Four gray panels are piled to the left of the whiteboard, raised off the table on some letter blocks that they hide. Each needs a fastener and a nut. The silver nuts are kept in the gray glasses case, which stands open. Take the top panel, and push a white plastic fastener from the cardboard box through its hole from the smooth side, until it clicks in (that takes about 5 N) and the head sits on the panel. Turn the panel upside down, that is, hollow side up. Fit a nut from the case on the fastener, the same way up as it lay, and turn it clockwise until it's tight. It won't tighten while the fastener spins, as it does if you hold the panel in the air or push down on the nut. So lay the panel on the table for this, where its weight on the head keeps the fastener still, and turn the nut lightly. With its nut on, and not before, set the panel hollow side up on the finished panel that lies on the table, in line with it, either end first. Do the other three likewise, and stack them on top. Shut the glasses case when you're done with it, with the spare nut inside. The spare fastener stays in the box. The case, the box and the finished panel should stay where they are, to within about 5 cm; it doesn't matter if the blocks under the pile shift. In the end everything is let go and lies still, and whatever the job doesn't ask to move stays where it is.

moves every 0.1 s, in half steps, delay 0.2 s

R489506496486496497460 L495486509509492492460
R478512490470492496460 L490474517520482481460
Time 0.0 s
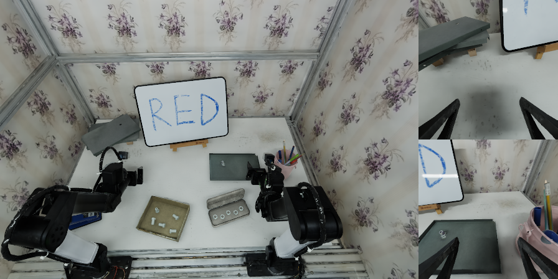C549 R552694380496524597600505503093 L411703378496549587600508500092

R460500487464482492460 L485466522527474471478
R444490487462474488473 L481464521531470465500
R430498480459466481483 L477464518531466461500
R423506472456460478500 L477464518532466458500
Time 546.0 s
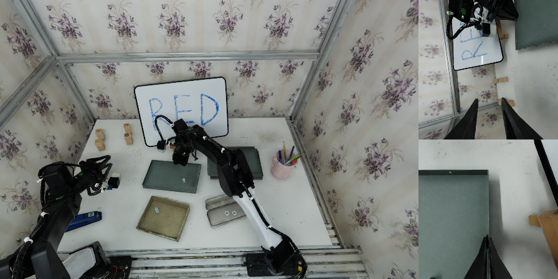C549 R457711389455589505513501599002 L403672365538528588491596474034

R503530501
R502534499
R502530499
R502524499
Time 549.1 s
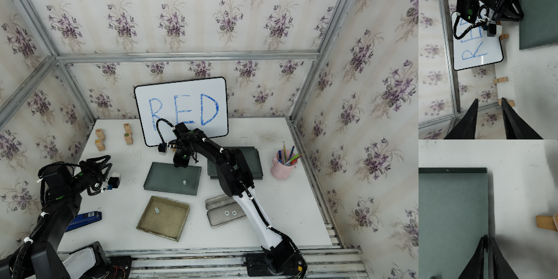C549 R457716390455589506514501599010 L403671365538528588491596474034

R508444483494496496500
R510422483497496497500
R529402472506490493500
R550392459513484490500
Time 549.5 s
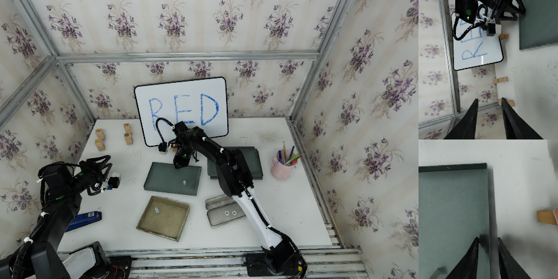C549 R459714389459591504516503599028 L403671365538528588491596474034

R563392445515480489500
R561384445519478494500
R555390450523478497500
R534420468518482501500
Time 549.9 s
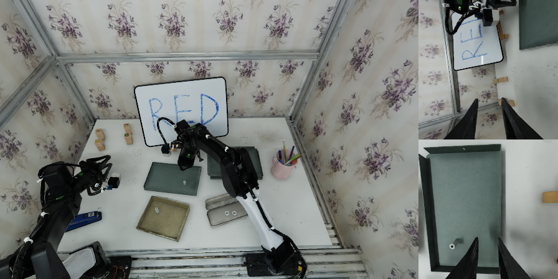C549 R468707382468595501512503599028 L403671365538528588491596474034

R535434465518482501500
R540440461517480499500
R553434447516480497500
R530426470519482505500
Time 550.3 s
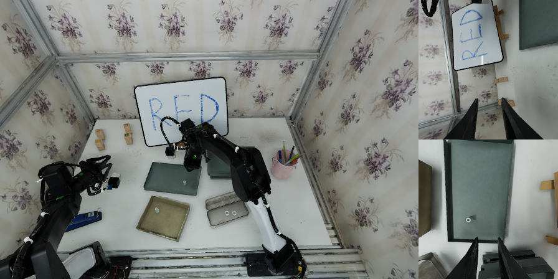C549 R475700376472596504507498600028 L403671365538528588491596474034

R530426470520482507500
R538436462519482505500
R551444447517480499500
R533444466517484504500
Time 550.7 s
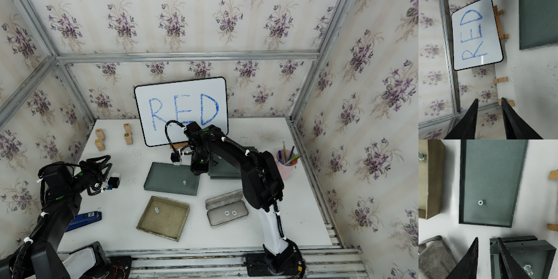C549 R485696367477597505500495600028 L403671365538528588491596474034

R530442468519484505500
R539448459519484503500
R554452444518482501500
R534452462517484504500
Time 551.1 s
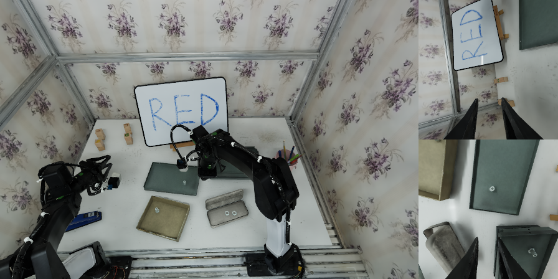C549 R493693360481598507495492600028 L403671365538528588491596474034

R533452464519482505500
R538460457519482503500
R553466440518480501500
R533462460517484504500
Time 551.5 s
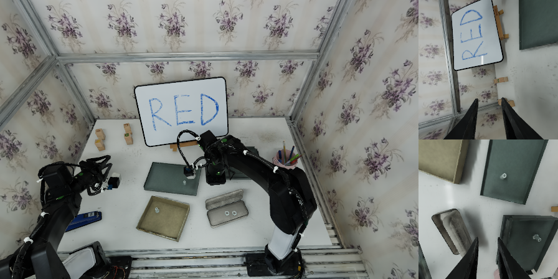C549 R501690353484598511490487599028 L403671365538528588491596474034

R532462462517484504500
R538470456516482502500
R554476438515480500500
R538472456514484503500
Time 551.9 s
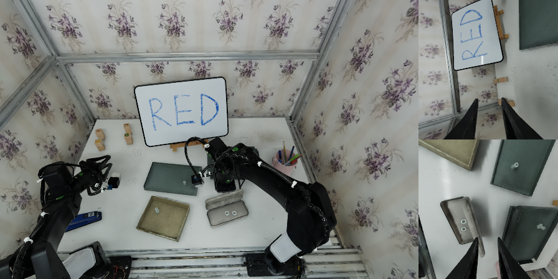C549 R509688345485598515485483597028 L403671365538528588491596474034

R538474456514484503500
R542482451515482500500
R558488436514480498500
R539482453513484501500
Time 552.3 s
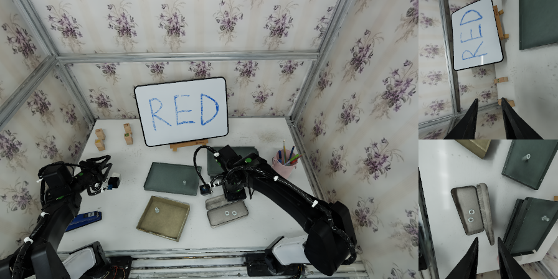C549 R516687338487597519480478596028 L403671365538528588491596474034

R530506463509482501500
R523536468503480497500
R515560480495482493500
R499550503494486496500
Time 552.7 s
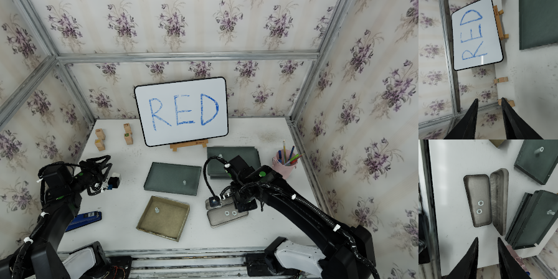C549 R524689330488597522475476594028 L403671365538528588491596474034

R485538520496490500500
R483524520499492503500
R485518515497492503500
R488514512497494503500
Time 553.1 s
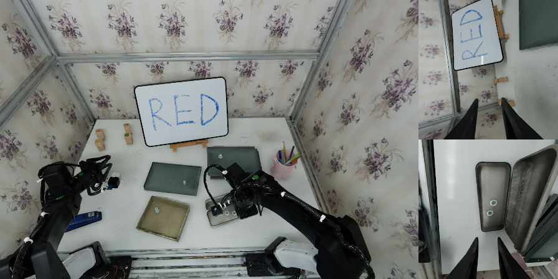C549 R526699329495599514469486594028 L403671365538528588491596474034

R491516508497494503500
R490512507497494503500
R490508507498494505500
R492510506497494503500
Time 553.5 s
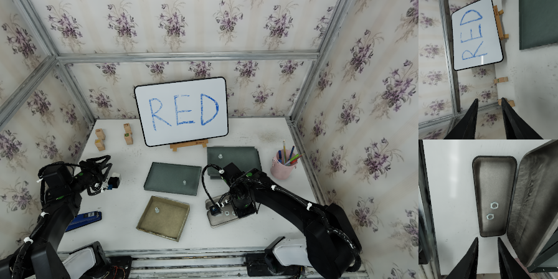C549 R526703330498600510469490595028 L403671365538528588491596474034

R492508506497494503500
R491508504497494503500
R491502504498494505500
R491496504501494508500
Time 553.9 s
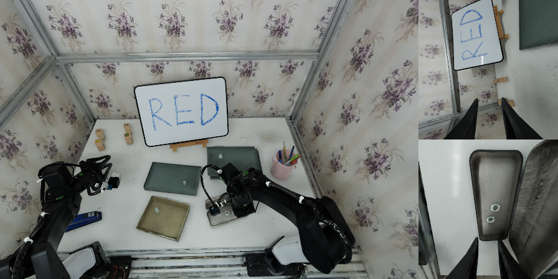C549 R526706330501600506469494595028 L403671365538528588491596474034

R491490504501494508500
R490490502502494510500
R490490502502494510500
R490490502501494508500
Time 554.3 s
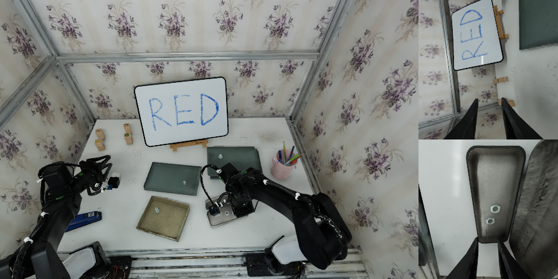C549 R526708331502600505469496595028 L403671365538528588491596474034

R489490500503494507500
R489490500503496507500
R492490501502498506500
R496494500
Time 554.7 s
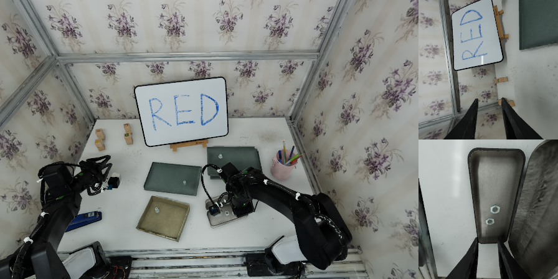C549 R526707331500600505467495594028 L403671365538528588491596474034

hold
hold
hold
R491514510503500503500
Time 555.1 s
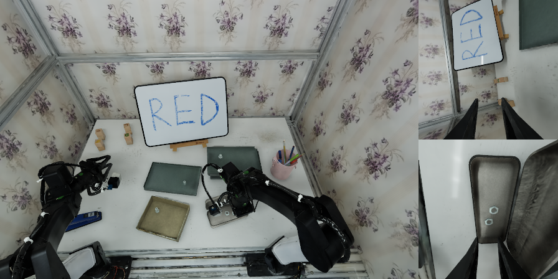C549 R525706331498600506466494594028 L403671365538528588491596474034

R486526517506500504500
R482534519506500504500
R489542511
R494542502
R499538498497500497500
R500534496
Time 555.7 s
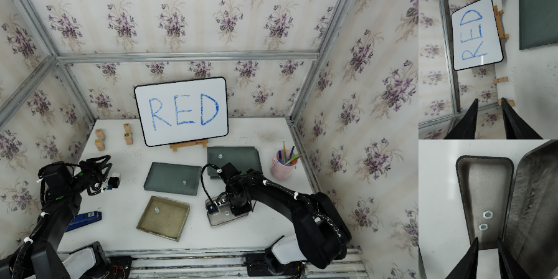C549 R523709333496600509467490594028 L403671365538528588491596474034

R503530492496502495500
R506530489494502496500
R509530485493502494500
R507526486493502494500
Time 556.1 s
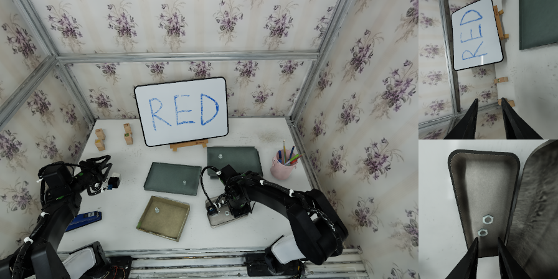C549 R523713334496600509466490594028 L403671365538528588491596474034

R508522488494502496500
R505516491496502495500
R505516491
R507516491496502495500
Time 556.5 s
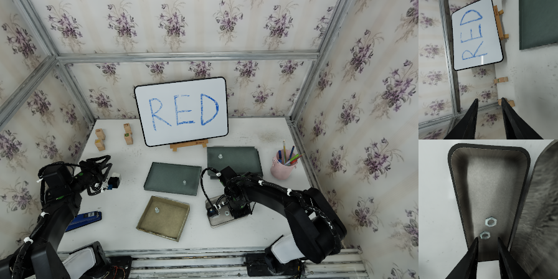C549 R523715333496600508466492594028 L403671365538528588491596474034

R507516491496502495500
R505512491
R503506497
hold
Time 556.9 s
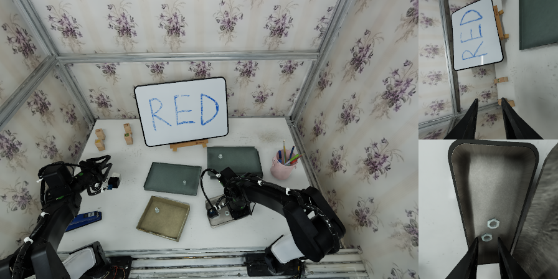C549 R524716332497600506466493594028 L403671365538528588491596474034

hold
hold
hold
hold
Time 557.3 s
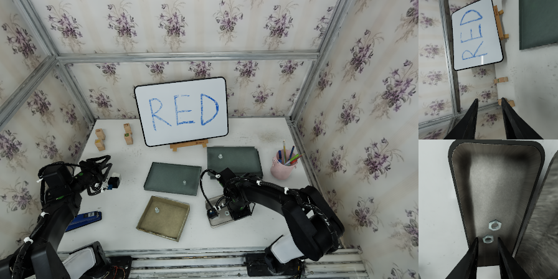C549 R524716332498600506467494594028 L403671365538528588491596474034

hold
R504504500
R505506502
R504506500
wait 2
R504502498
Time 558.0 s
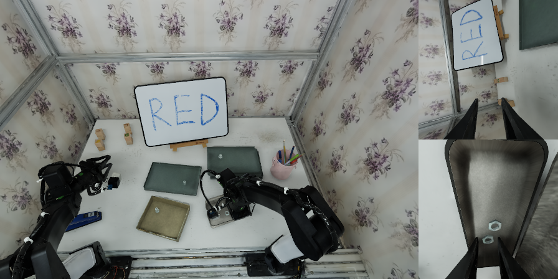C549 R524717332498600506467494594028 L403671365538528588491596474034

R504502498
R504502498
R504502498
R504502498
R504502498
R504502498
R504498498
R504494498
R504494498
R503494501
R501494502500500500483
R501494502500500500483
R499494503503500501491
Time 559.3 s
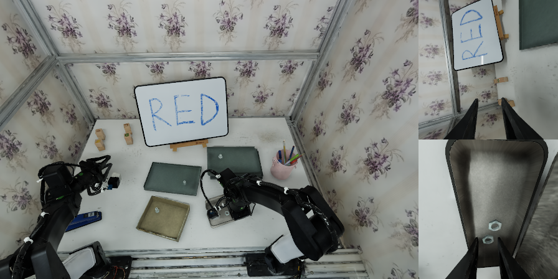C549 R524717332498600506466494594024 L403671365538528588491596474034

R499494503501500502493
R499494503501500502493
R498494501501500502493
R498494501
R498494501
R498494501
R498494501
R498496501
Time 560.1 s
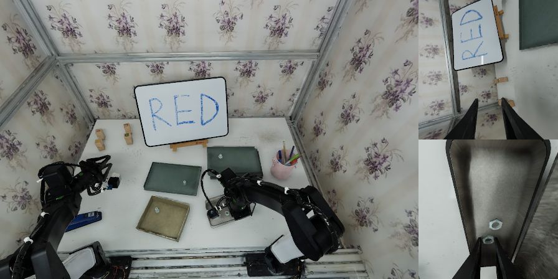C549 R525717332498600506467494594019 L403671365538528588491596474034

R496498502
R497498503
R497498503
R497498503
R497498503
R497498503
R496498502
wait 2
